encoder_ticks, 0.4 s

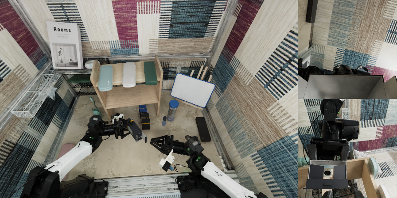R joints 37 37 18 28 -41 -81, 150 -65 284, 23 97 11, 5 -13 99, 23. L joints -19 72 38 25 63 -93, 254 53 254, 11 -99 -7, 23 -5 97, 61. Camera -83 -31 900, 64 -4 -77, -6 -100 0
2470,2475,2257,2366,1586,1129,23,1827,2866,2476,2338,2770,985,61

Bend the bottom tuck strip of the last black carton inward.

2412,2494,2239,2374,1585,1138,22,1827,2863,2473,2338,2755,985,58
